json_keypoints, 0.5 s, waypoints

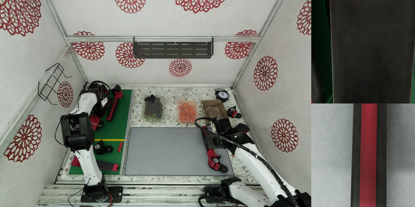R 232 -266 122, 43 0 -90, 2 -100 1, 57. L 419 398 97, 14 22 -97, -25 -94 -25, 33. Camera -133 32 892, 63 1 -77, 0 -100 -1
{"right": {"points": [180.6, -266.0, 230.3, 231.4, -227.2, 121.6, 232.7, -304.7, 122.2]}, "left": {"points": [402.4, 371.7, 212.8, 412.2, 373.0, 90.3, 425.3, 422.7, 103.3]}}

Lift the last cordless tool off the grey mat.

{"right": {"points": [177.5, -267.1, 227.0, 221.1, -230.2, 114.5, 222.4, -308.0, 116.4]}, "left": {"points": [402.5, 371.7, 212.7, 416.2, 388.5, 94.2, 421.2, 407.2, 99.2]}}
